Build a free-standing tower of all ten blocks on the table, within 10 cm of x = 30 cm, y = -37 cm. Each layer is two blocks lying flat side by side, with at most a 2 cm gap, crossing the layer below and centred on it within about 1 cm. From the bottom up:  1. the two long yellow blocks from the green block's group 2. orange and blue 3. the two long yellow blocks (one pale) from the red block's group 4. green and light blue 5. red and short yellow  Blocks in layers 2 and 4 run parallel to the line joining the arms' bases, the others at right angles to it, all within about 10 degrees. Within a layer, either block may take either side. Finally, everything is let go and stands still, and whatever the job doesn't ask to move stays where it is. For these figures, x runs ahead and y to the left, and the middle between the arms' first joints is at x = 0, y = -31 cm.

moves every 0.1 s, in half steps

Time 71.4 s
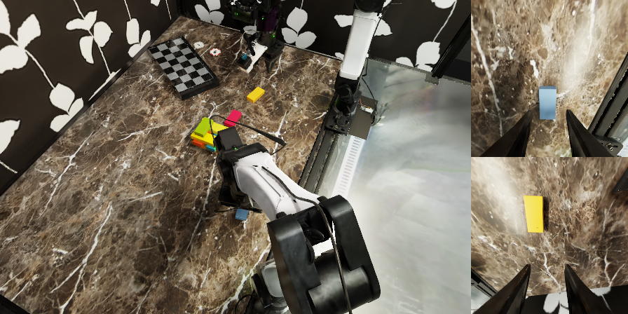C556 R524671451501600500424501565049 L507680334504599515597500478050

L495546504
L495538509
L494520511
L494510511
L496504507
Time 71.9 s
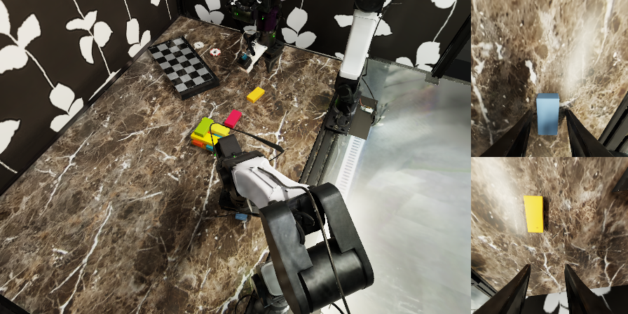C556 R524671451501600500424501565049 L506685335504599516597500478050

L496504503
L497504501
L498504499
L498504499498500499466
L500502500498500499466
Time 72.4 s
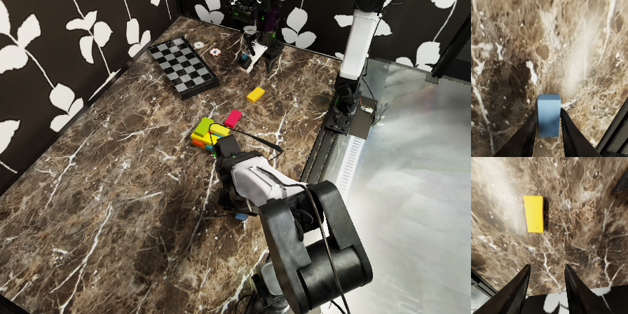C556 R524671451501600500424501565049 L506685335504599516597500477031

L500482500500500500482
L500464500500500500490
L499440502500500500490
L496420507502500501490
L492408523
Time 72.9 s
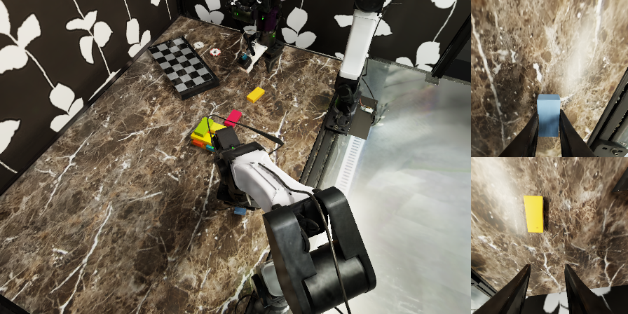C556 R524671451501600500424501565049 L505678336504599517597500477027

L491408534500504500490
L481424567496508498490
L474444592494514499490
L467470618494518499490
L468484630496520498490
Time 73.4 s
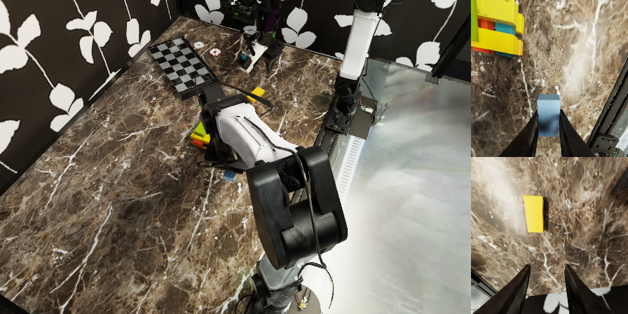C556 R524671451501600500424501565049 L498666355504599516596501472027

L466490638498520499490
L464492641499522497490
L470496629499520497490
L477502612499520497490
L494506571497516496490
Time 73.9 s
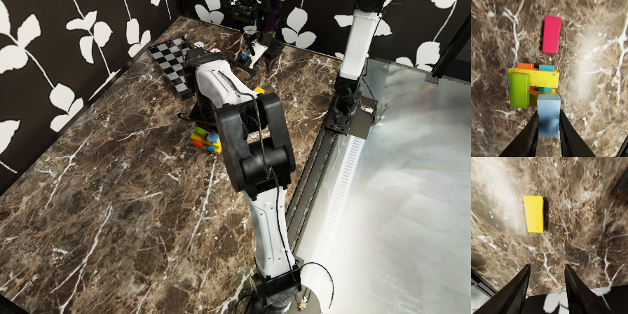C556 R524671451501600500424501565049 L488668384504599516593503462027

L505506541496512495490
L514500512497508494490
L515494506498506495490
L516492504498504495490
L513492505
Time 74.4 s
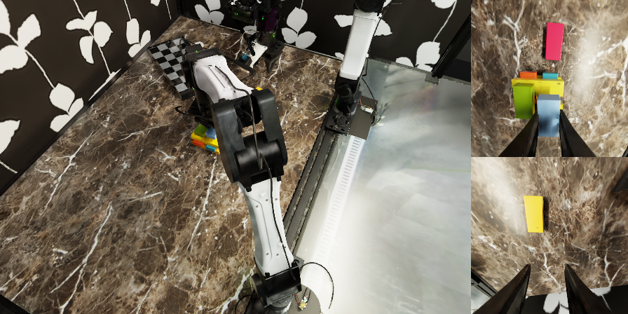C556 R524671451501600500424501565049 L487669387505599514591501459027

L515492506
L515496506
L513498505
L510498503
hold
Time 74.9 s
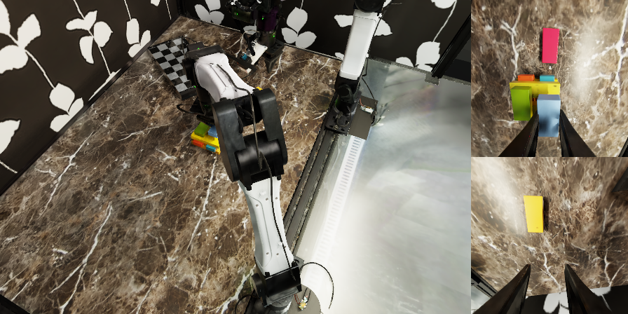C556 R524671451501600500424501565049 L489668387507599514591499458027

hold
hold
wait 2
L496506503502500501504
L494512503
L493524505502502501490
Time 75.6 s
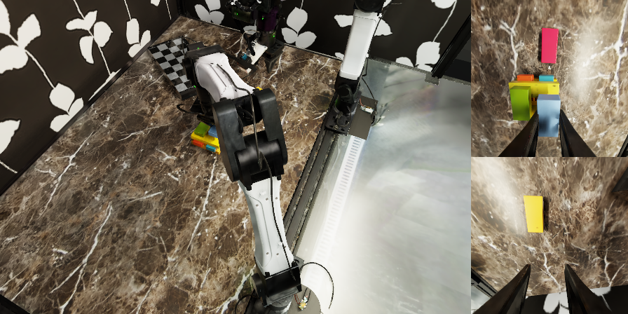C556 R524671451501600500424501565049 L489668387507599514591499458027

L492536503
L496542500
L497542496
L497530496
L496518498500502500504
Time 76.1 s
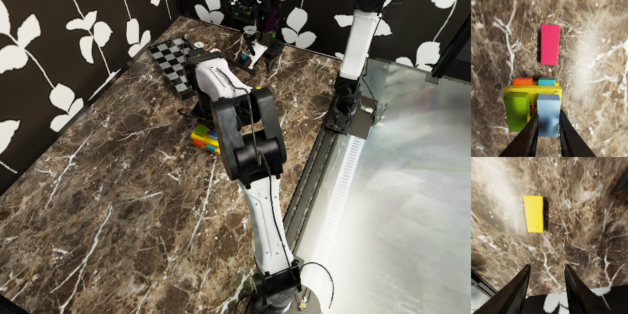C556 R524671451501600500424501565049 L489673388507599514590499457027

L496514498500502500490
L497514496498500499493
L498514495498500499493
L498512495498500499493
L498510495498500499514
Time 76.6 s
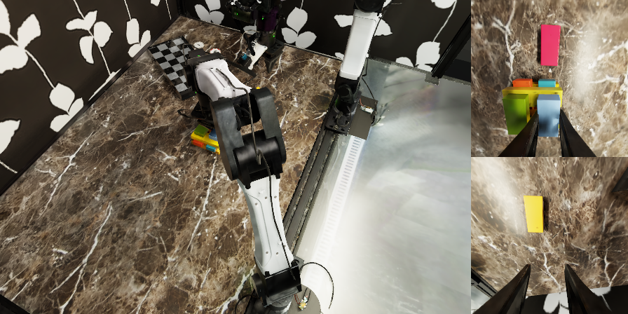C556 R524671451501600500424501565049 L489673388508599514590499457029

L498508495500500500509
L497484496500500500505
L497458496
L496438500
L496426503
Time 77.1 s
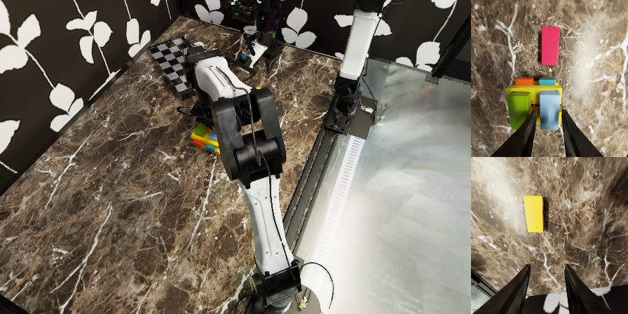C556 R524671451501600500424501565049 L488670389507599515590500456037

L492432480500500500504
L487440457
L473452418497500501518
L460452391502500501516
L454454369505500503523
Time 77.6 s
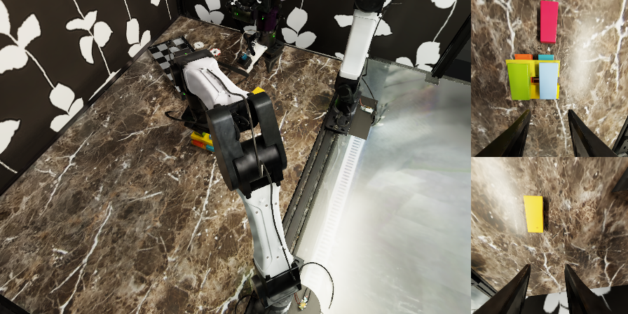C556 R524671451501600500424501565049 L484666376509599510591496458059

L447458370509502505515
L445466374511504506518
L446472374509508505510
L448480375508510506505
L449484374508510506500
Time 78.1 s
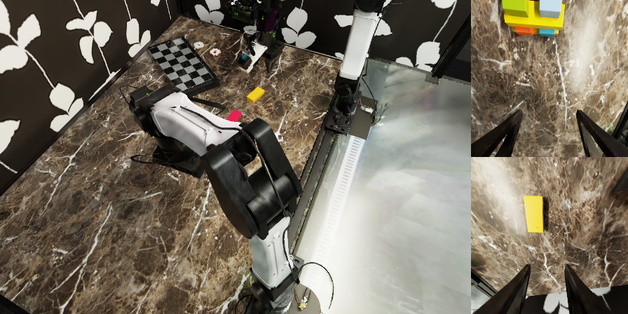C556 R524671451501600500424501565049 L473664350509599512592496461079

L457494385508512506500
L461500398506512506500
L475500432506512506500
L485498460506512506500
L495490484506510506500
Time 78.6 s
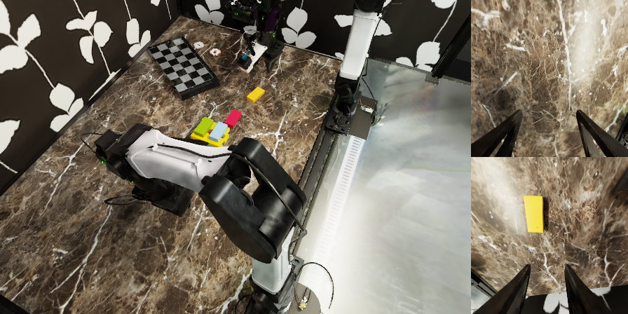C556 R524671451501600500424501565049 L464667329510599512591496460079

L501482498506508506500
L502480501506506506500
L503480499506502506500
L503480499504502505500
L504480497
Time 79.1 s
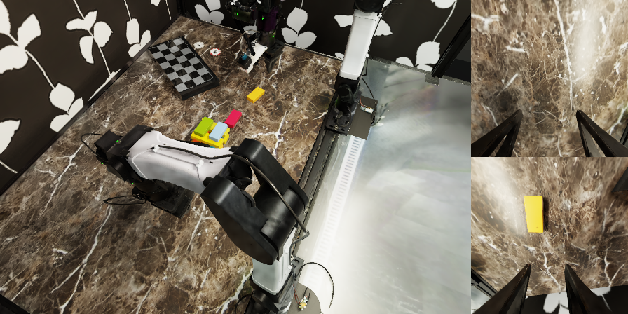C556 R524671451501600500424501565049 L464667329508599514590498456079

L503482499
L504488497
L504494497
L503498499
hold
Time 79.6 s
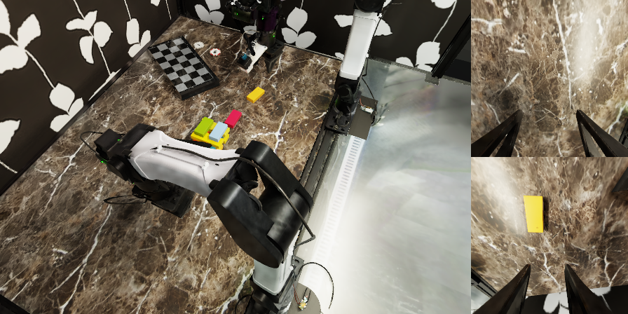C556 R524671451501600500424501565049 L465665329508599514590499456079

hold
hold
hold
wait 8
R497502489
R493504478
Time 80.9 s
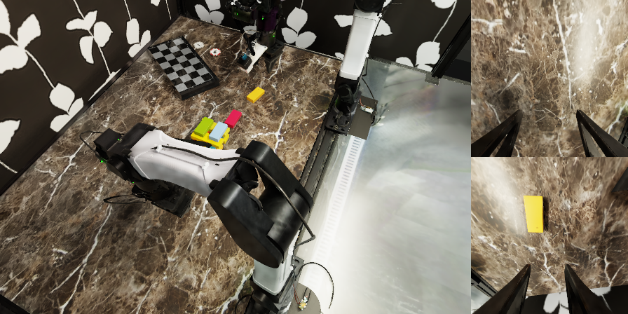C556 R524671451501600500424501565049 L465665329508599514590499456079

R483516450
R476530422
R477550415
R481562424501508498500
R488568458501512498500
